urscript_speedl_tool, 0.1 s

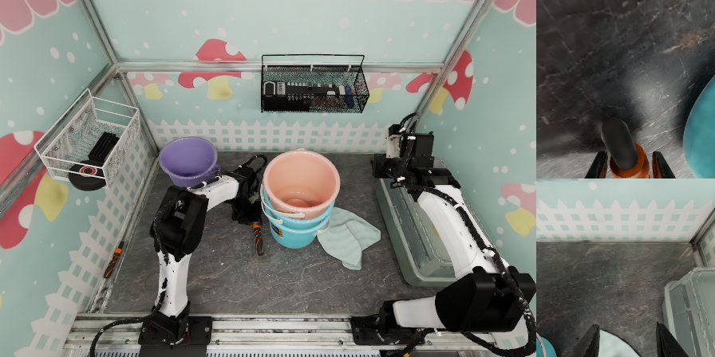R 361 556 544, 0 58 81, 100 -1 0, 42. L -30 820 472, 36 93 -5, 93 -36 -11, 29. Camera 848, 2 77 64, 100 -2 0

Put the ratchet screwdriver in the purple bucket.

speedl(in_tool([0.000, 0.000, 0.000, 0.00, 0.00, 0.00]), a=5) # right
rq_move(140) # right
speedl(in_tool([0.005, 0.004, -0.026, -0.04, -0.01, 0.02]), a=5) # left
rq_move(255) # left
